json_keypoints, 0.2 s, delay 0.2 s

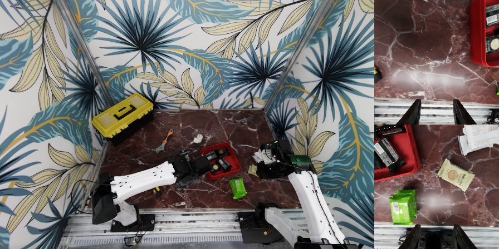R 169 -308 175, 24 0 -97, 5 -100 1, 41. L 156 43 155, 27 -10 -96, 12 -98 13, 39. Camera -109 70 895, 62 -3 -78, -2 -100 2
{"right": {"points": [139.4, -308.1, 291.2, 167.3, -277.6, 174.5, 170.0, -338.2, 175.1]}, "left": {"points": [124.0, 54.3, 270.3, 159.7, 13.5, 159.2, 152.5, 72.0, 151.3]}}

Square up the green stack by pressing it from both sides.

{"right": {"points": [139.4, -308.1, 291.2, 167.2, -277.3, 174.5, 170.1, -338.6, 175.1]}, "left": {"points": [120.6, 76.6, 261.9, 153.9, 52.4, 145.2, 145.9, 112.2, 146.1]}}
